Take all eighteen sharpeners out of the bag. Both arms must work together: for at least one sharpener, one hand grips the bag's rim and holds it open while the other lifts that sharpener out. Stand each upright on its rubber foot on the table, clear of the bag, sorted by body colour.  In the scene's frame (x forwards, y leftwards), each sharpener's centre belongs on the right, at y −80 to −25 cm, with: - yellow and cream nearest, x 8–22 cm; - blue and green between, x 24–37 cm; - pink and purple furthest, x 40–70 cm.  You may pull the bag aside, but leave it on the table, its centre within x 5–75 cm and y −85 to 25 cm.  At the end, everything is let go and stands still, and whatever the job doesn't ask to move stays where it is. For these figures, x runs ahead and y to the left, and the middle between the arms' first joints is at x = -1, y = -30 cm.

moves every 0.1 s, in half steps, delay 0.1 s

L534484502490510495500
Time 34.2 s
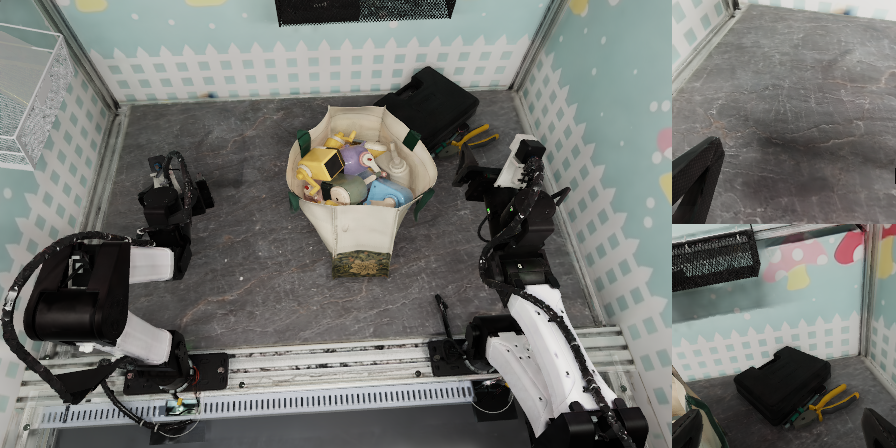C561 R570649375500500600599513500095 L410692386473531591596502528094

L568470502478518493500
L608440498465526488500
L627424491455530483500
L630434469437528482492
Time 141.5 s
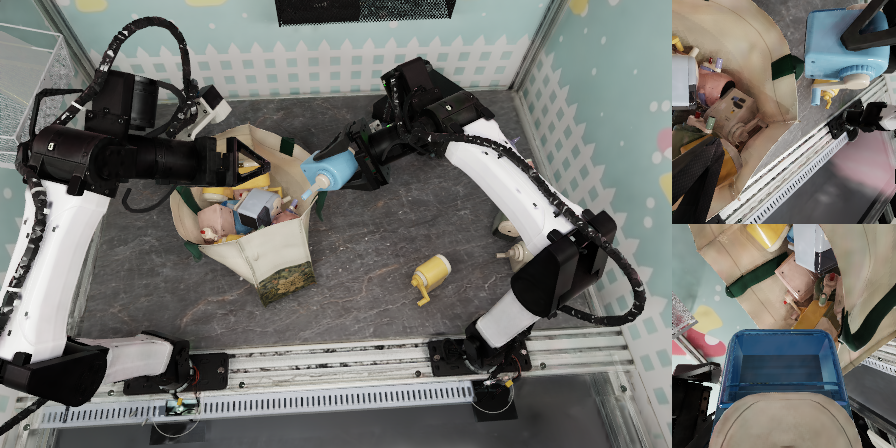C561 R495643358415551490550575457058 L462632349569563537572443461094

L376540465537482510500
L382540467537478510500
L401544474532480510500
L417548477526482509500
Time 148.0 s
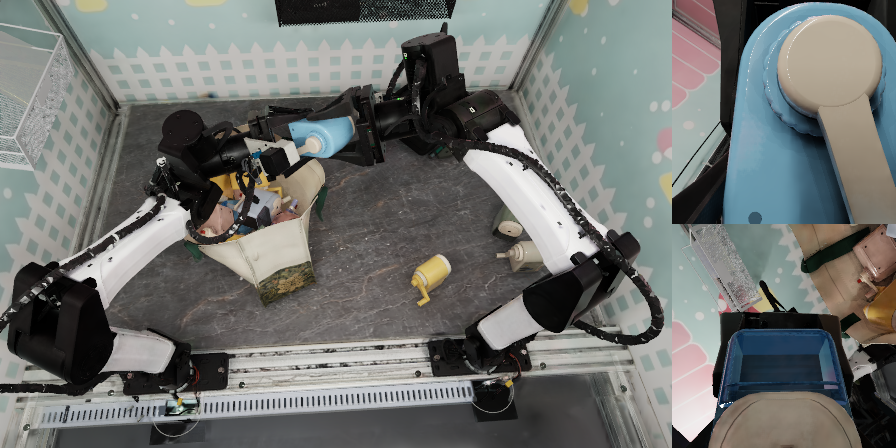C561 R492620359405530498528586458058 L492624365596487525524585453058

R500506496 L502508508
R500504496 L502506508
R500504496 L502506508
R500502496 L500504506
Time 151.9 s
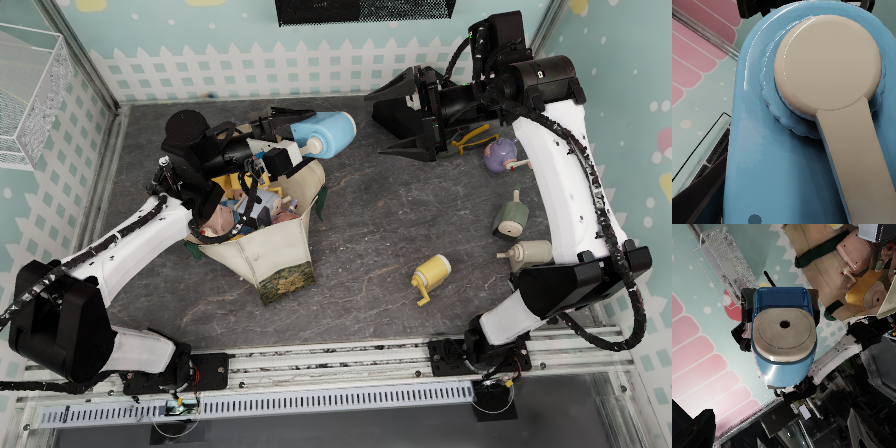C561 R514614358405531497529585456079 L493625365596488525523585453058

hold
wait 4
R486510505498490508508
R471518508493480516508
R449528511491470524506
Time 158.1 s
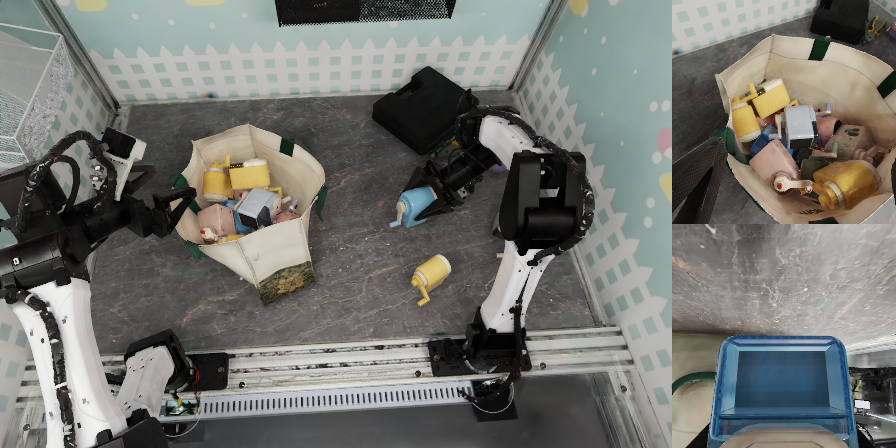C561 R538691370429565471541504409058 L433637348553538576584487448091

R393504522491476481490 L493538448442478469500
R406498497493484490490 L504526460459488474500
R426508490490490491490 L514514473475498481500
R459534482484496491490 L519504483487504485500
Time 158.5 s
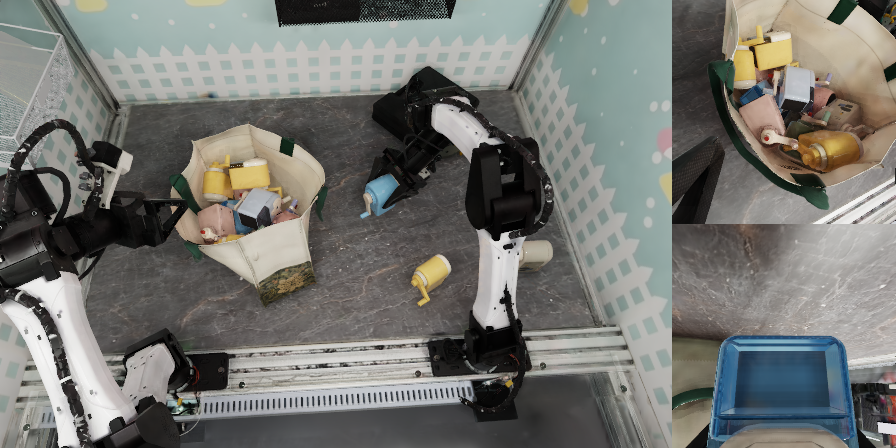C561 R520691377438570465555507417058 L429643341547552572588468465094

R481550485482500493490 L517496491493504488500
R497542484482502493490 L514494495495504488500
R503532480482502493490 L514492495497506490500
R507524474482502493490 L514492497499506490500
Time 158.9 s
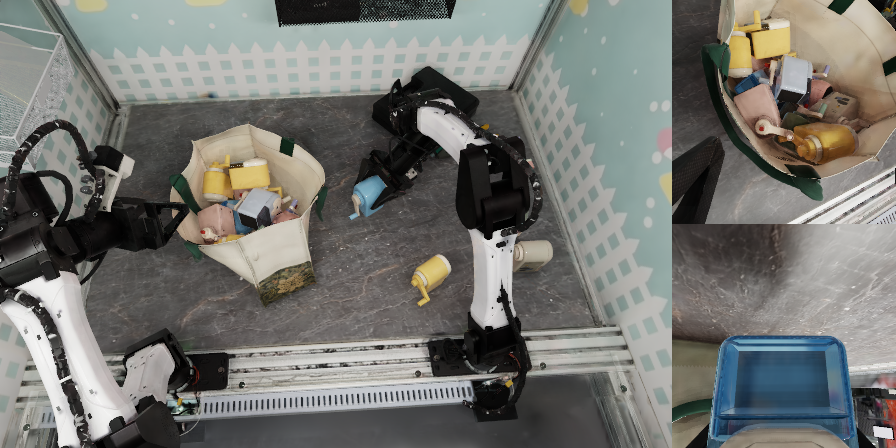C561 R515694378439571465556508418058 L429644340547554570588464468094

R510524472480502493490 L514492497500506492500
R510524470480502493490 L512492499502504494500
R510522470480502493490 L506494498
R510520472480502493490 L504496500
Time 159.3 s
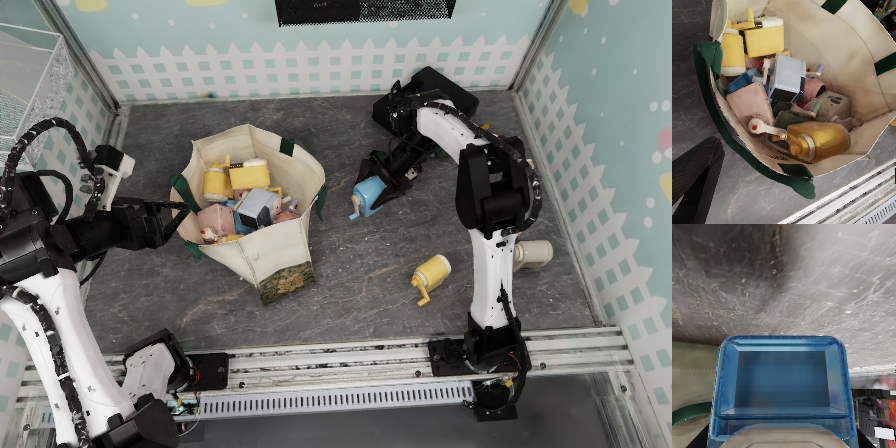C561 R515695378439571465556507417058 L430643340550553569586461467094

R507512480486502495490
R505506486490500497490
R503500490
R502498496
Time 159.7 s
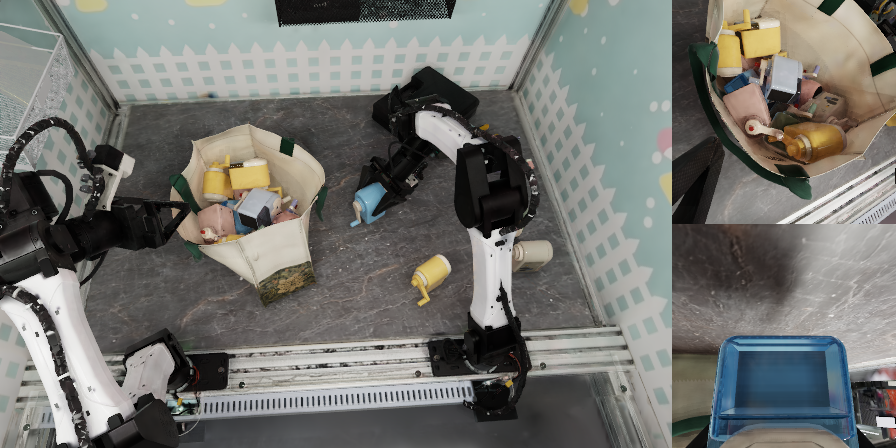C561 R516697375440570461556500417058 L431643340551552568586460467094

hold
hold
hold
hold
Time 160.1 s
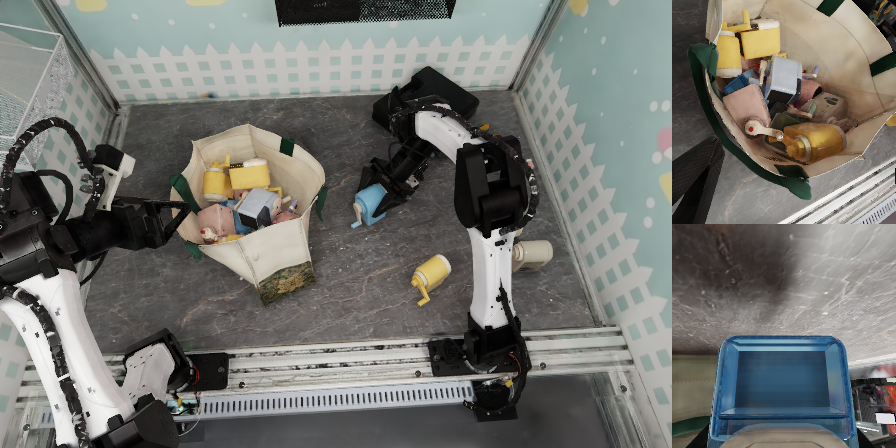C561 R516697375441569459556499417058 L431643340551552569586461467094

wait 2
R498498502
R498498502
hold
R504514504507500490490
R508528504511500481490
R514544507516502473490
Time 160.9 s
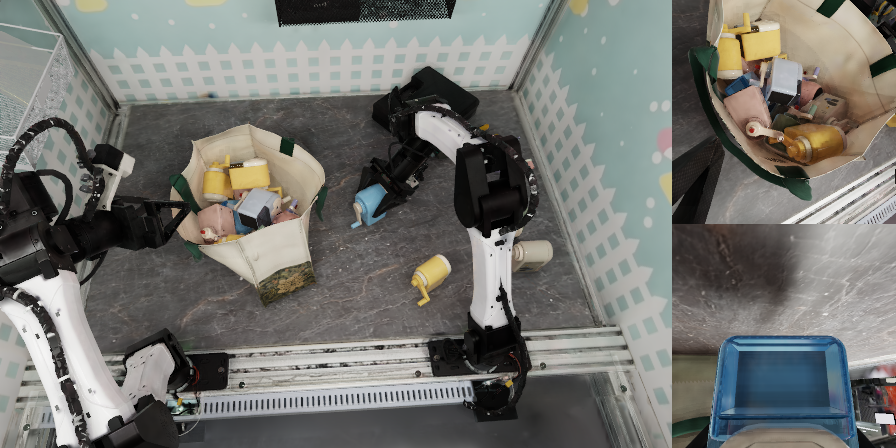C561 R516698375441570460556499417058 L431643340551552569586461466094

R516554505518500467490
R516548507518502473490
R513538513519502479490
R511530515517502487490
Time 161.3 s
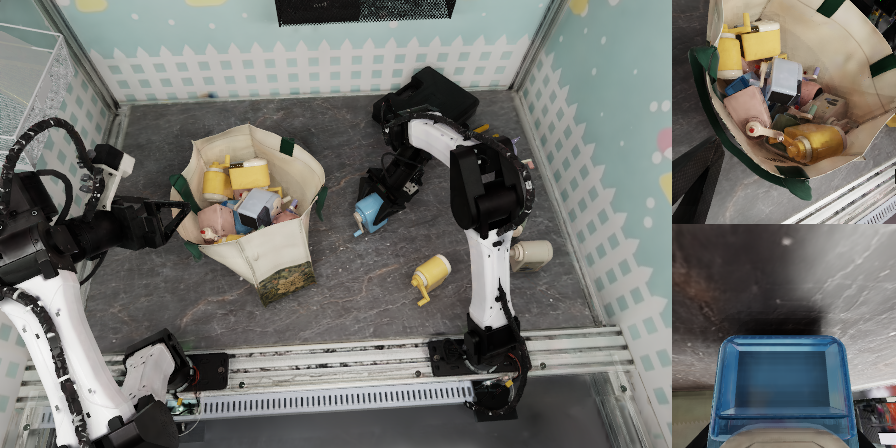C561 R517706374449577461556495417058 L431643340551552569586461466094

R511532515515502489490
R511530515513500489490
R511530515513500489490
R511530515513500489490
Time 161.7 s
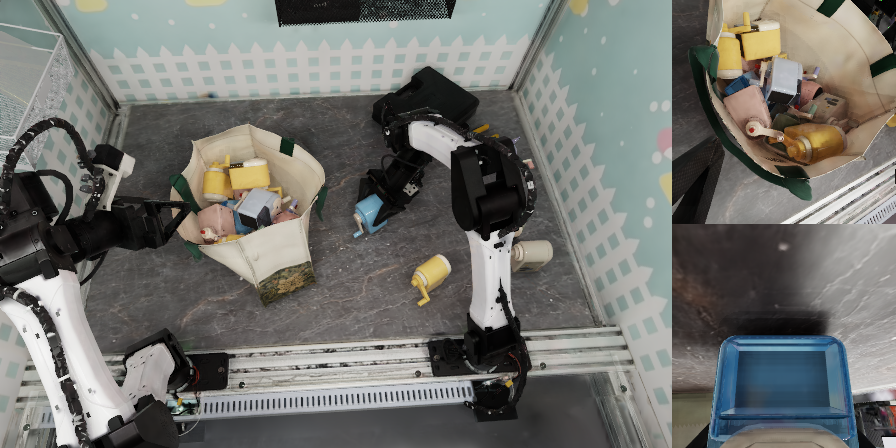C561 R517706374449577462555496417058 L431643340551552569586461466094

R511530515513500489490
R511530515513500489522
R511530515513500489522
R511530515513500489520
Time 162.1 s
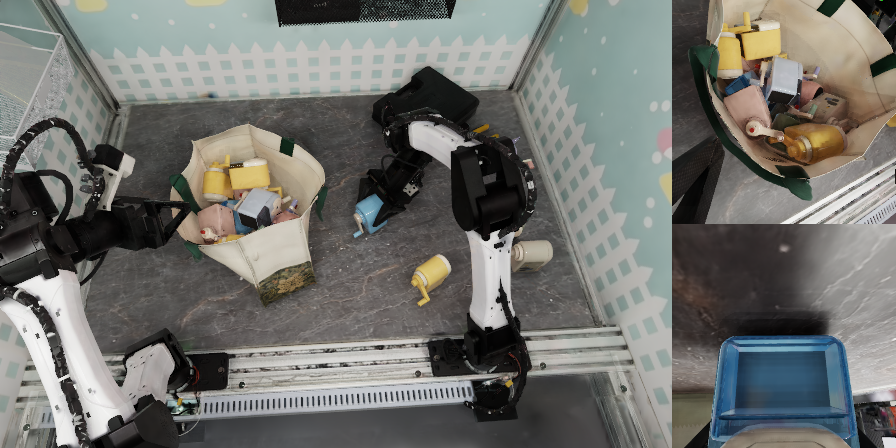C561 R517707374450578463555496417068 L431643340550552569586461466094

R505516510508500492500
R502504508504500496500
hold
R502496498
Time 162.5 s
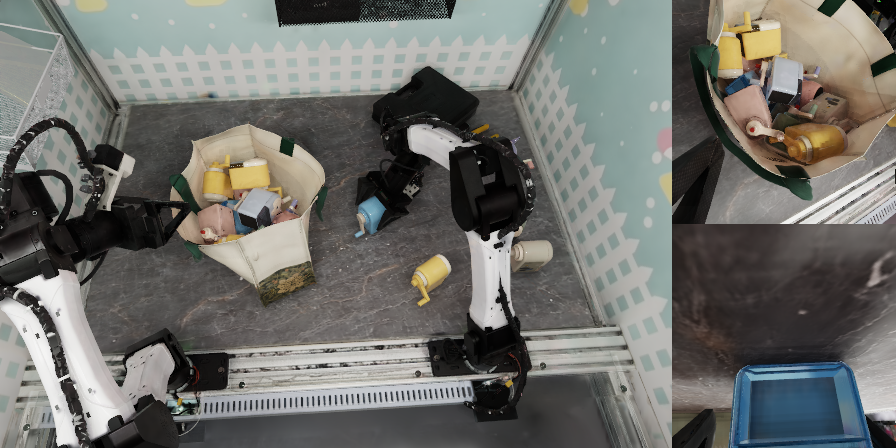C561 R518711376453582467555498417079 L431643340550552569586461467094

R512468505
R523440513
R537394524
R548362529
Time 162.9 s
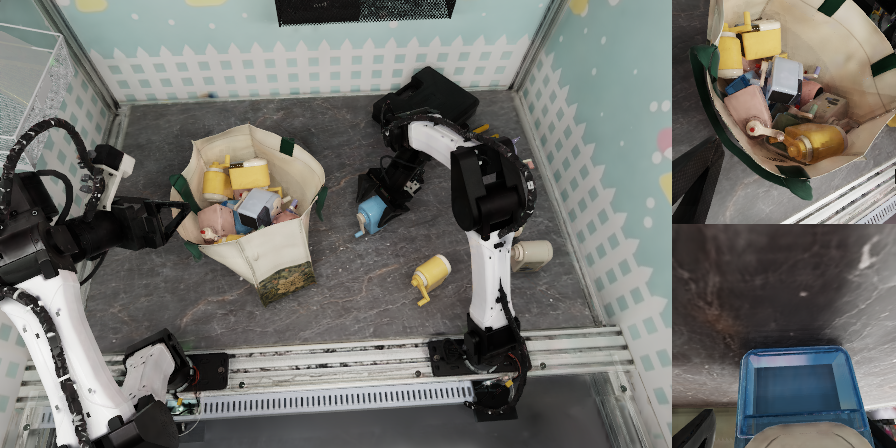C561 R519706377454582467555498417079 L431643340550552569586461467094

R543394512
R531442488490498497500
R518488467484496497500
R508498472488496497500
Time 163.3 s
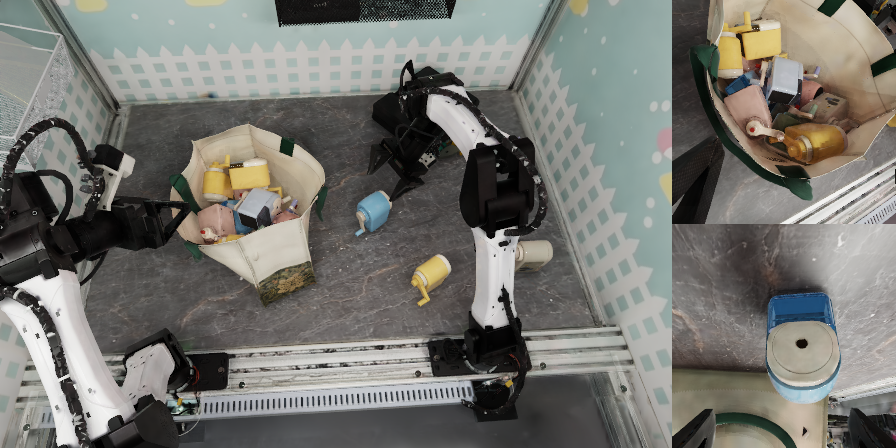C561 R524691383452583471554502416079 L431643340550552569586461467094

R505500482492496500500
R505500486494496500500
R503500490494498500500
R502500494
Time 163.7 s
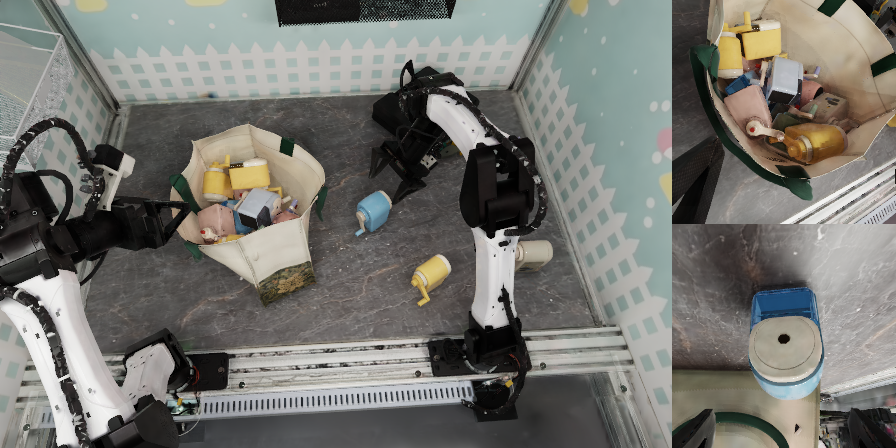C561 R525691381454583468555499416079 L431643340550552569586461467094

hold
hold
R498502502
R498502504
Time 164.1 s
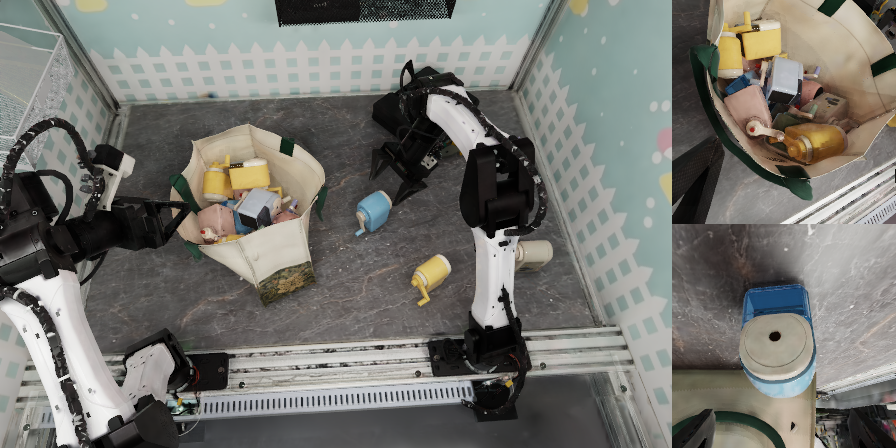C561 R525691380454582466555497417079 L431643340550552569586461467094

R498502504
R500500504
R498498504
R498498504
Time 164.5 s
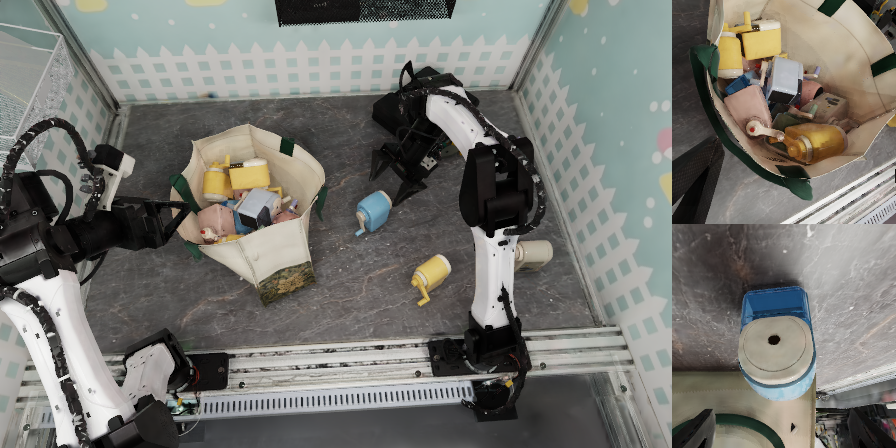C561 R525691380454582466555496417079 L431643340550552569586461467094

R498498504
R496474500512492503500 L515516519489506509500
R492450498520484505500 L530534540481512519500
R490442491536472508500 L552556569470514534493
R487438483548462509500 L555568593467508546493
R487440477560454509500 L556578603473500559493
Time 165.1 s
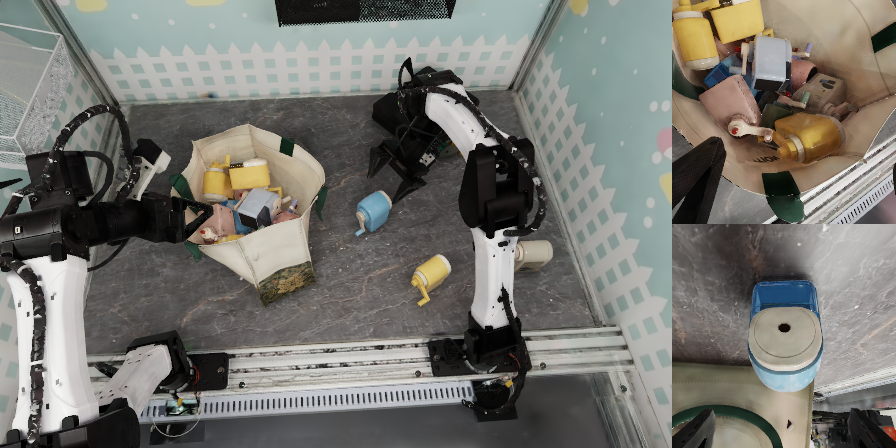C561 R524688380455583468561503421079 L440650344555566552583463458090

R485444477568448510500 L550578607480494565500
R487452483572446510500 L533584598490488564500
R487456489574444508500 L519578591497486558500
R484454491578444508500 L502566576504484542500
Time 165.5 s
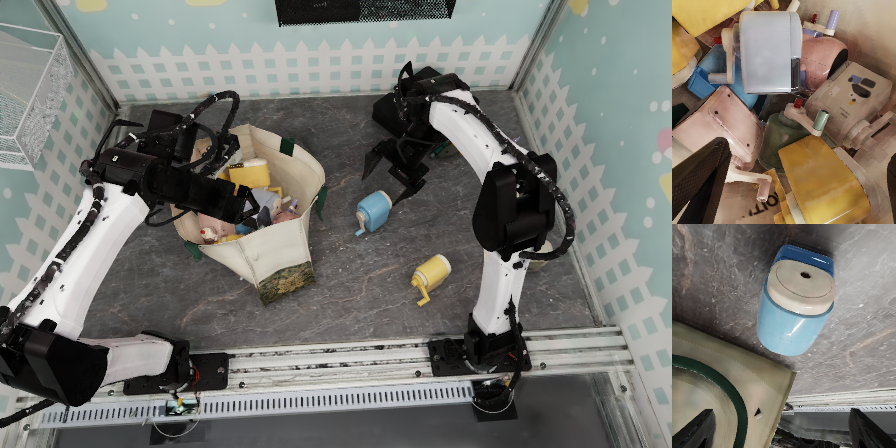C561 R522681373457588480577525441079 L453668357535588532588482456086

R484450491580444508500 L496552566509486527500
R481440485580444510505 L491520548513488513500
R479430485581446513505 L492504532512492507500
R469426480581446513505 L495498520508494504500
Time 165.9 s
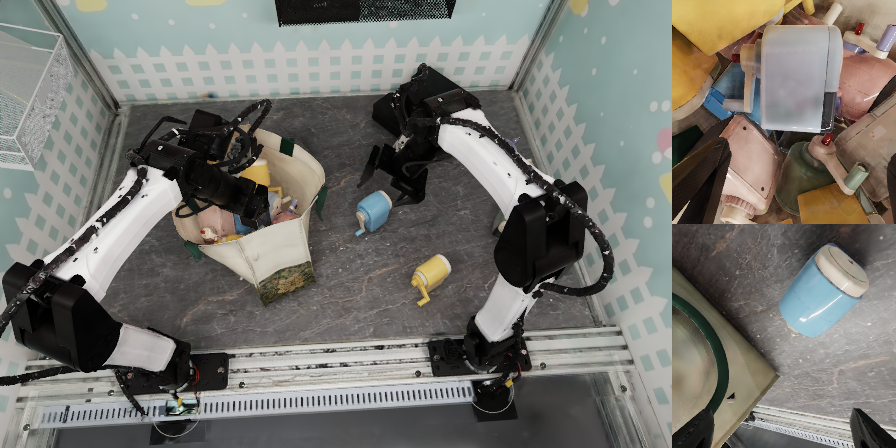C561 R520675367456590496587542475082 L454676364521592533591494460086

R461424478579444514500 L495496514506496502500
R451428477579444514500 L495498510
R445434477577444514500 L496498508
R441438477577444512505 L498500508
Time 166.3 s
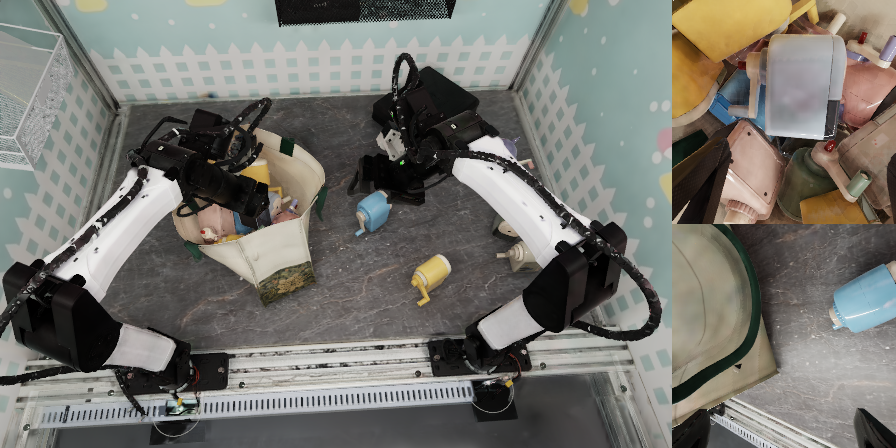C561 R514666359449585511586549515086 L454676365520591536592495460086

R439436479579446514505 L498500504
R443436479579450516505
R445436479577454518500
R451436483571460518500
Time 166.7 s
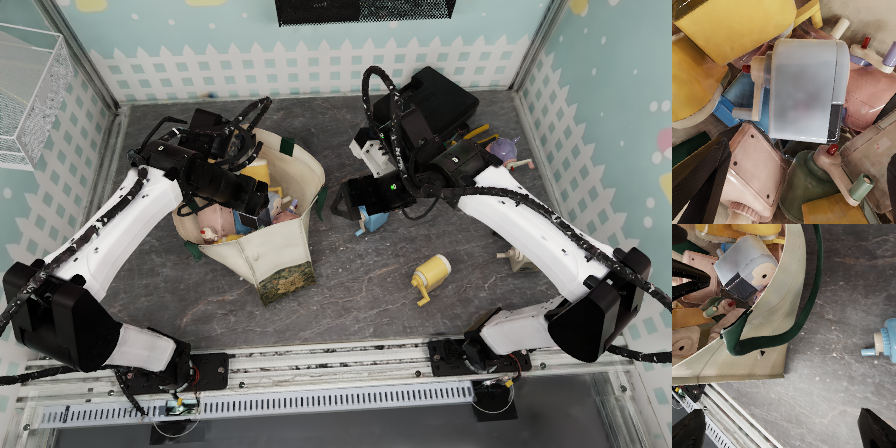C561 R506662350441578520574542552092 L454676366519591537592496461086

R457438488565466518500
R470448500549478517500
R481458509535490514500
R489462515525496513500
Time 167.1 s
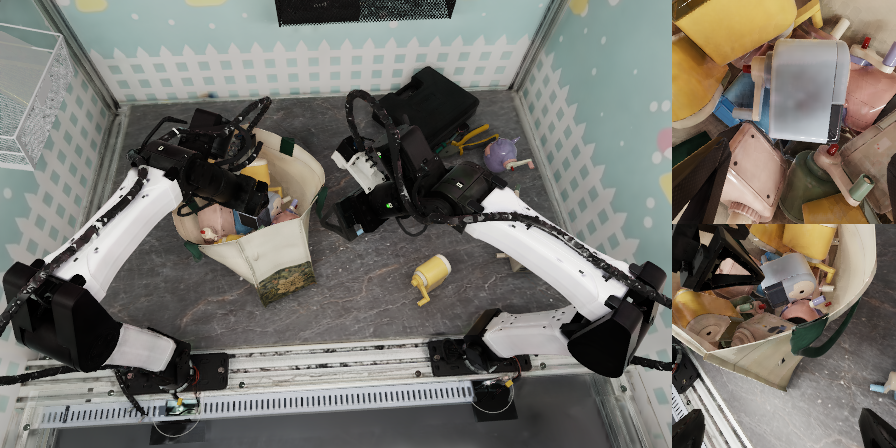C561 R501658346434571525561531572092 L454676366519591537592496461086

R493468514519498511500
R493470510517498511500
R493472510515500511500
R496474508513500511500
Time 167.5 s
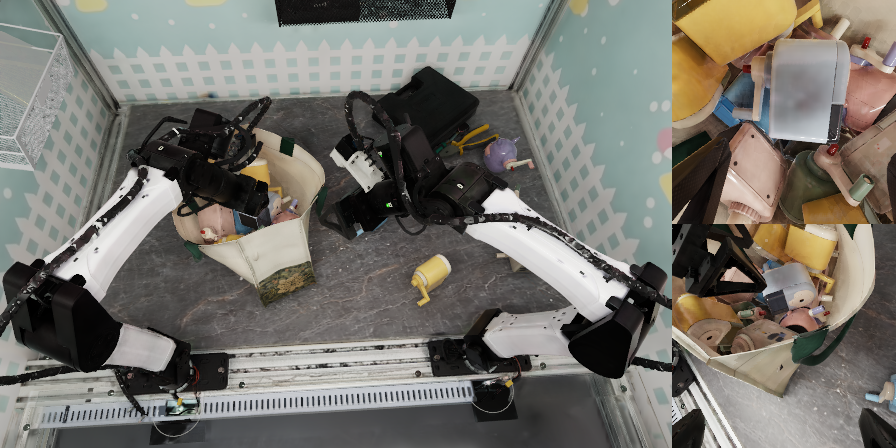C561 R501657347433569527560529575092 L454676366519591537592496461086

R496478506512500509500
R496486504506500506500
R496494504
hold
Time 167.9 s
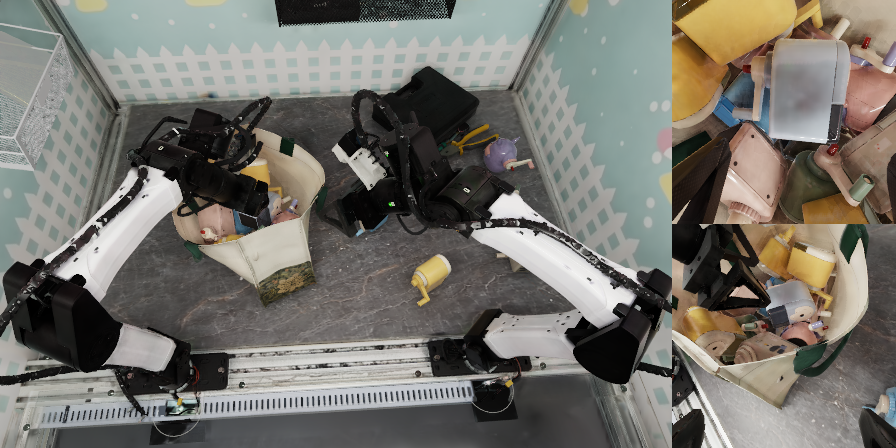C561 R501654348430564531559527576092 L454676366519591537592496461086

hold
R500504500
R500504498
R500504498
R500504500
R500504500
R500504500
R500504498
R500504498
R500504500 L509522515494502504500
R500504500 L518544529488504507500
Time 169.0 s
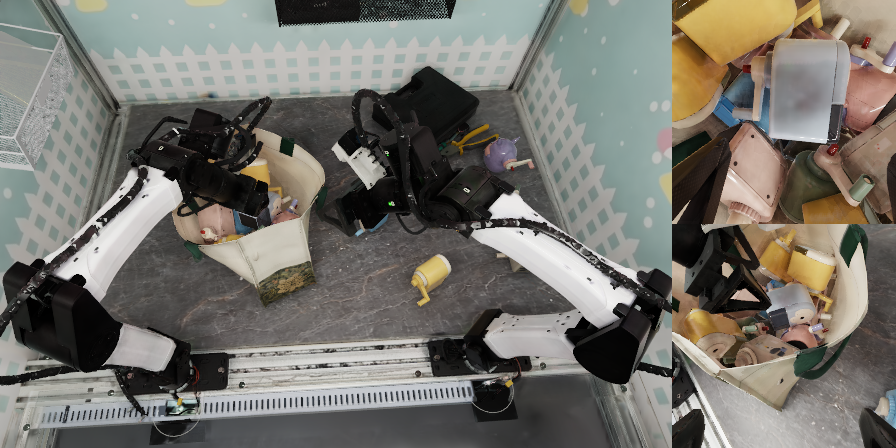C561 R500654348430564531559527576092 L454676366519591536592496461086

L522558535490504507500
L524548535
L518528533508502498500
L516526529508502496500
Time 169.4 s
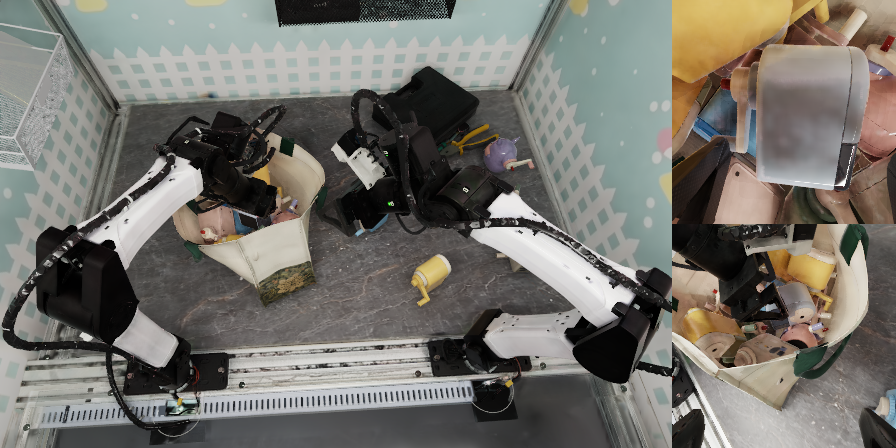C561 R500654348430564531559527576092 L456687369516595528592497461086

L513530523
L513528521
L509514515
L507502512
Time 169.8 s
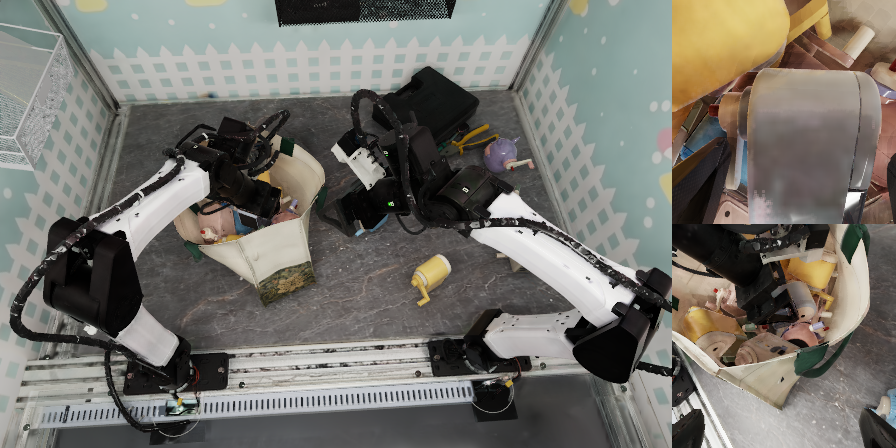C561 R500654348430565531559527576092 L457692372516594529592497460086

L506498508504500500460
L506498504504500500460
L504500502502500500460
L500502502500500502460
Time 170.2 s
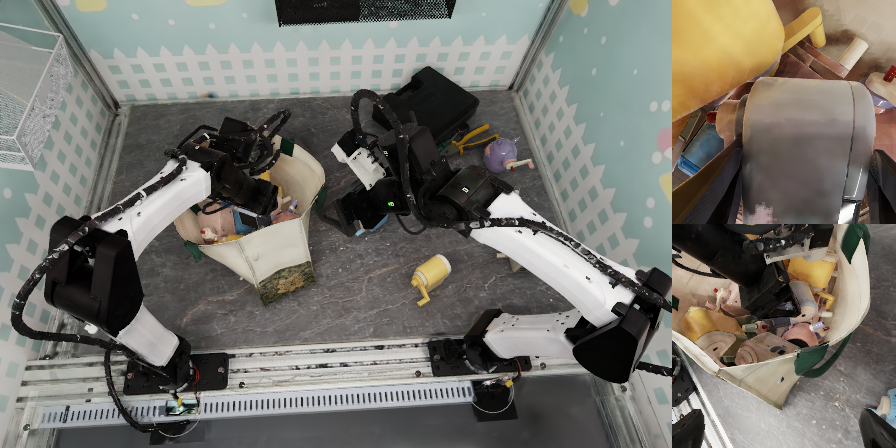C561 R500654348430565530558527576092 L458692373517594531592497460064

L500500502500500500460
L500500502500500500460
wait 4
R510500501490500501500 L500480502
R518502499478502505500 L502460502
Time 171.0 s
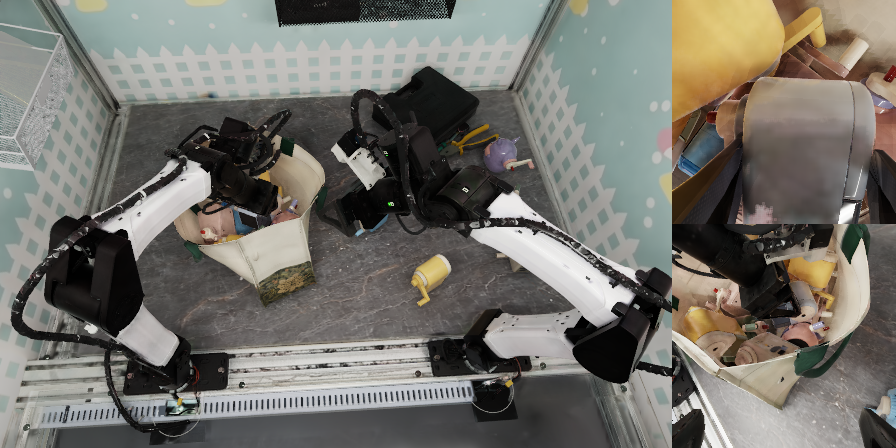C561 R500654348430565530558528576092 L458692373517594531592497460064

R526496499462504508500 L512426499504508496490
R528484498453504513500 L522394493508514492490
R523468491445504519500 L541376480515528485490
R517460485437504524500 L554368465519540477490
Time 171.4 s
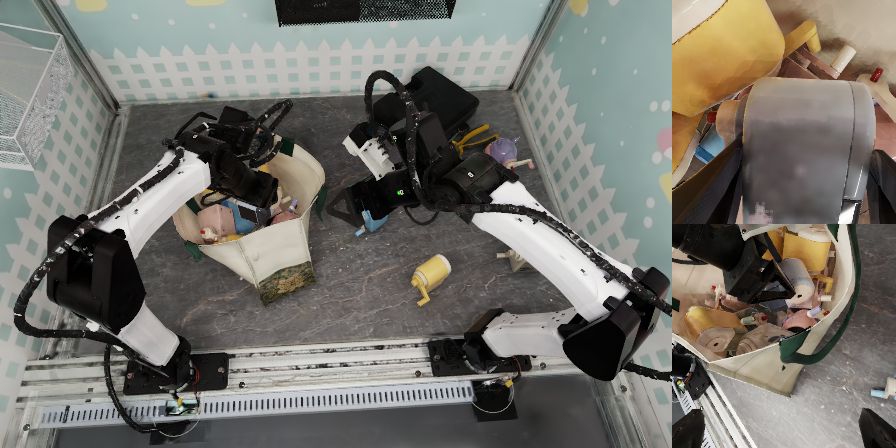C561 R505654350429567522561542567092 L459685374517594531591497458064

R505452476431504524500 L565360446526554469490
R498446472427504522500 L574350436530562466490
R498440464425504520495 L572340428536568462490
R504438460423502518495 L570336422540570460490
